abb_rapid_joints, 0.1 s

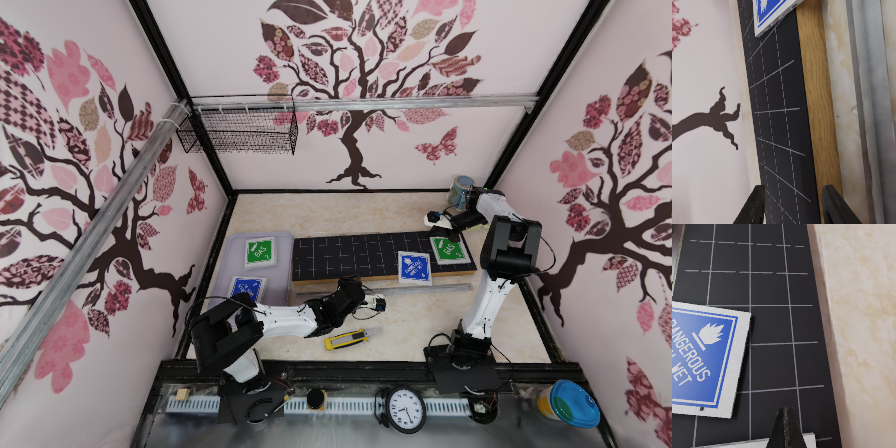R joints -19 115 89 -69 -44 -108, 379 -311 105, 16 67 -72, 99 -11 12, 0. L joints -67 91 38 17 -30 62, 232 -26 90, 74 -44 -51, -49 16 -86, 39. Camera -148 54 902, 61 -4 -79, -10 -99 -3
T_ROB_R: MoveAbsJ [-19.1,115.2,88.5,-69.0,-43.5,-107.8], vmax, fine, tool0;
T_ROB_R: g_MoveTo 0.0;
T_ROB_L: MoveAbsJ [-67.2,90.8,37.6,16.8,-30.3,62.2], vmax, fine, tool0;
T_ROB_L: g_MoveTo 39.0;

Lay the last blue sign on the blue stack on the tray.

T_ROB_R: MoveAbsJ [-26.6,122.6,102.0,-73.8,-40.0,-113.0], vmax, fine, tool0;
T_ROB_L: MoveAbsJ [-75.5,104.0,51.4,21.0,-35.3,59.6], vmax, fine, tool0;
T_ROB_L: g_MoveTo 39.9;
